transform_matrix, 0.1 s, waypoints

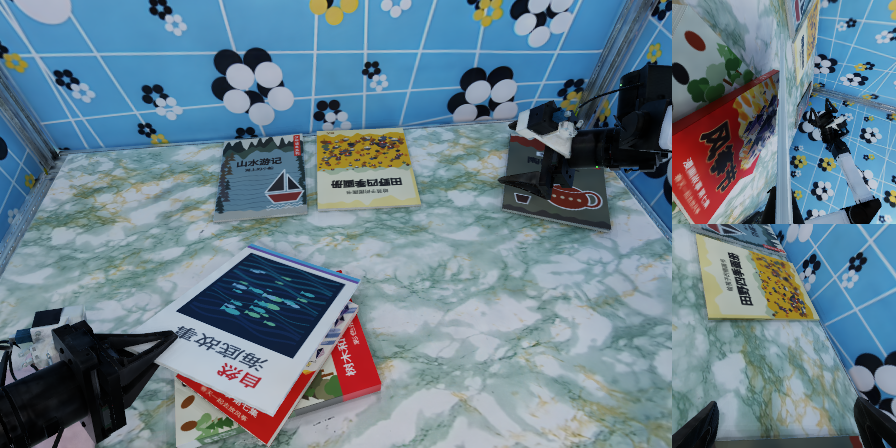R 529 -315 99, 55 69 -46, 81 -33 48, 93. L 226 188 131, 63 -67 -40, 38 -18 91, 5. Camera 21 3 542, 65 -2 -76, -7 -100 -3
right matrix: -0.180 0.813 0.554 0.529 0.638 -0.332 0.694 -0.315 0.749 0.478 -0.459 0.099; gripper: 0.093
left matrix: 0.678 0.380 0.629 0.226 0.721 -0.180 -0.669 0.188 -0.141 0.907 -0.396 0.131; gripper: 0.005

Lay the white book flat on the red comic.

right matrix: -0.178 0.824 0.537 0.527 0.631 -0.323 0.705 -0.315 0.755 0.465 -0.463 0.097
left matrix: 0.694 0.335 0.637 0.226 0.712 -0.189 -0.676 0.185 -0.106 0.923 -0.370 0.136; gripper: 0.000
